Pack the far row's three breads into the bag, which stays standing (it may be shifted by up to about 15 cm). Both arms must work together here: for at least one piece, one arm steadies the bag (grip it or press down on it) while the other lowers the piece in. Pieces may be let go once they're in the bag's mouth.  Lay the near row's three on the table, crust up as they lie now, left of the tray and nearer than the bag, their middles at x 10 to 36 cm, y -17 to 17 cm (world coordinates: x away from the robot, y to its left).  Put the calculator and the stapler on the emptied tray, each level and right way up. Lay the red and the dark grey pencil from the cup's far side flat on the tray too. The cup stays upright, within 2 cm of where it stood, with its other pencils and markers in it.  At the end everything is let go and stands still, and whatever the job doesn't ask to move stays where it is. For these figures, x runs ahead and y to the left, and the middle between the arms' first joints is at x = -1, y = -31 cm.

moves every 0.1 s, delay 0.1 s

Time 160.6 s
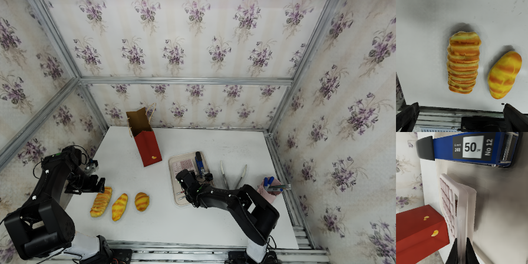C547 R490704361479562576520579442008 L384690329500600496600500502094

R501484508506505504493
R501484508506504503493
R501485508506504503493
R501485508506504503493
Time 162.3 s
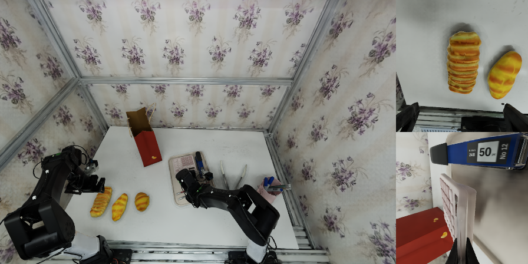C547 R490700363480556580515583446008 L384690329500600496600500502094

R500508500
R500515500
R500524500
R501535499
R502539498497499497493
R502536498497499497493
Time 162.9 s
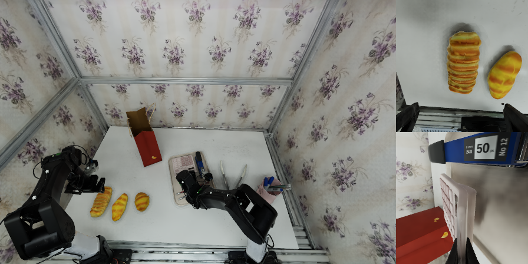C547 R490704364480555581514583447008 L384690329500600496600500502094

R501525499498499498528
R500517500499499499528
R502517499498499498521
R503520497497499497500
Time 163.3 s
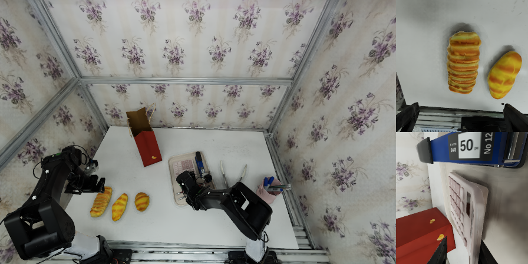C547 R489705364479553582512585448034 L384690329500600496600500502094

R505522496496499496500
R505523496495499495500
R507516488495499495500
R508505482496499497500
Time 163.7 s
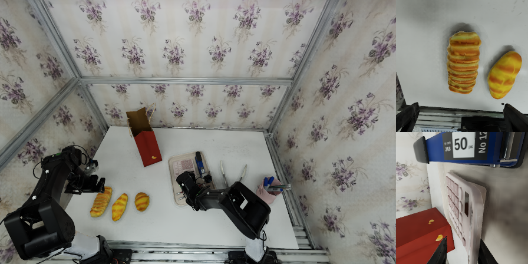C547 R490708364479554581513584447034 L384690329500600496600500502094

R510493475497499497500
R509480470
R509464474
R512459479
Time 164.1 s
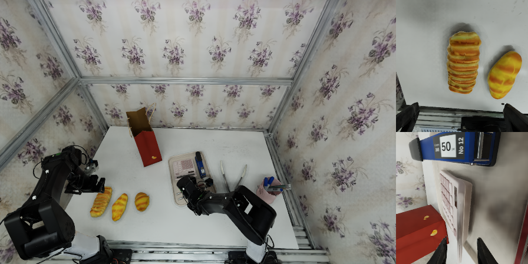C547 R490704356477555580515583447034 L384690329500600496600500502094

R523465488498503498500
R531472495498503497500
R531481495497502496540
R528489492497501495540
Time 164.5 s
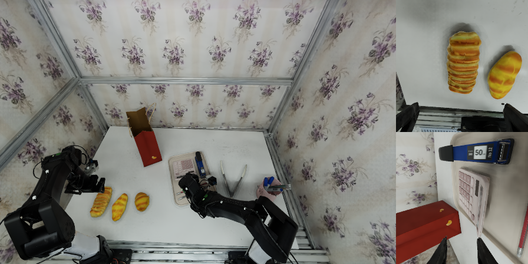C547 R495691355477553582511585448053 L384690329500600496600500502094

R518499490496499494540
R511505491496498494521
R507506494496498495512
R506505495497498496500
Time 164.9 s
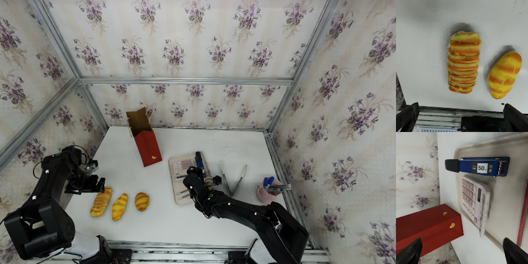C547 R498689353479554582512584447093 L384690329500600496600500502094

R505504495497499497500
R505503496498499497500
R505502497498499498500
R503500498
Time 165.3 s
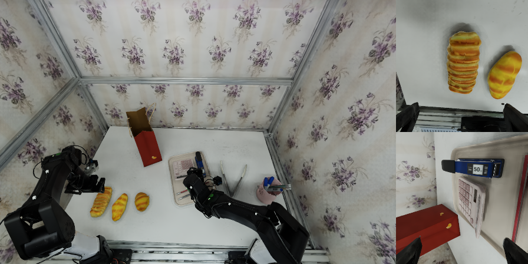C547 R499690352479556580514583446094 L384690329500600496600500502094

R502500499
hold
hold
hold
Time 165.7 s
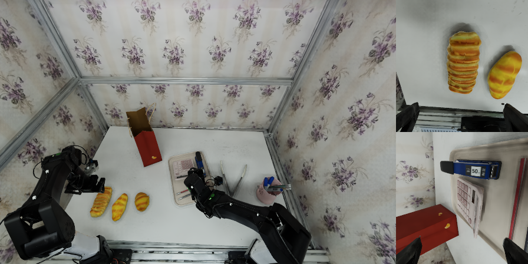C547 R500690352479557580515582445094 L384690329500600496600500502094

hold
hold
hold
hold
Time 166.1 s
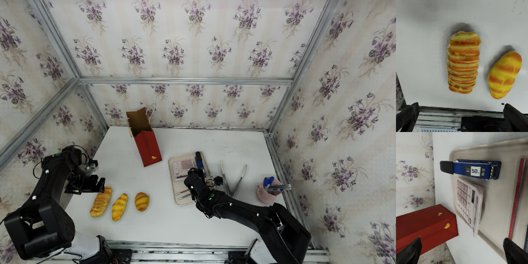C547 R500690352479557580515582445094 L384690329500600496600500502094

hold
hold
hold
hold
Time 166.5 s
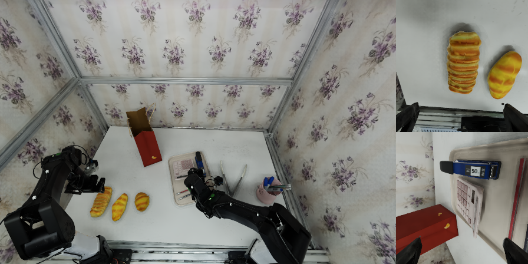C547 R500691352479557579515582445094 L384690329500600496600500502094

hold
hold
hold
hold
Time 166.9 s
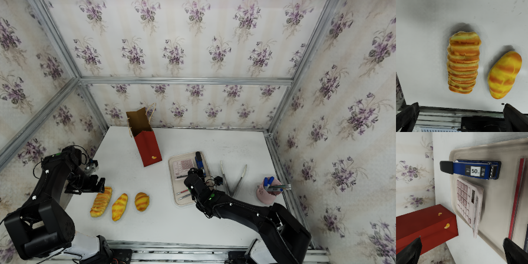C547 R500691352479557579515582445094 L384690329500600496600500502094

done
